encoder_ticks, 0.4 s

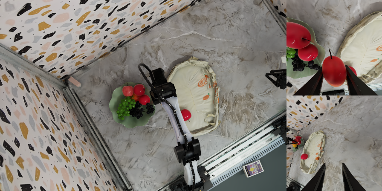R joints -4 49 38 -35 -24 20, 261 -260 172, 69 34 -64, -4 -86 -50, 38. L joints -11 129 121 -81 2 0, 434 221 116, 4 -5 -100, -18 -98 4, 47. Camera 335 385 1430, 11 -7 -99, -50 -86 0
1998,2603,2480,1652,1779,2279,38,1919,3510,3420,1130,2067,2043,47

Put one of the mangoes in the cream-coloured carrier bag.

1998,2603,2480,1652,1779,2279,38,1831,3480,3391,1118,2050,1983,45
